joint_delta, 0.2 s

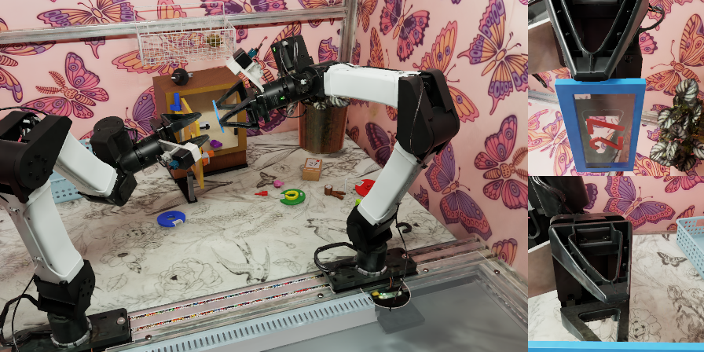R joints 23 69 61 -23 -57 -27, 234 -49 320, 10 96 -27, 99 -10 1, 83. L joints -35 82 29 71 43 75, 236 4 293, 20 -95 24, -2 -25 -97, 50. Camera -685 148 715, 82 -26 -51, -30 -95 0

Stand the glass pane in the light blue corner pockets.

R499501502501501495460 L488440459430422534499
